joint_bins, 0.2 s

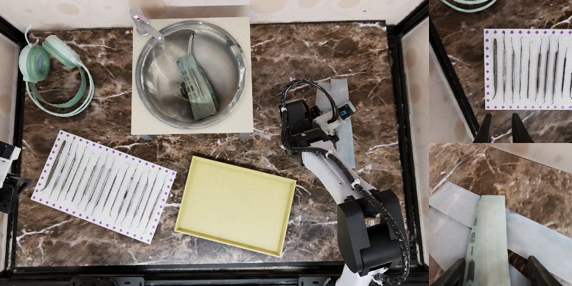R joints 16 127 78 -25 49 68, 453 -310 17, 37 -68 -63, -87 -50 2, 67. L joints 39 96 79 -64 16 58, 292 482 151, 30 -12 -95, -34 -94 1, 20. Camera 282 2 885, 13 1 -99, -1 -100 -2

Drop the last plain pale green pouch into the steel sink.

128 128 128 128 128 128 180 128 128 128 128 128 128 56
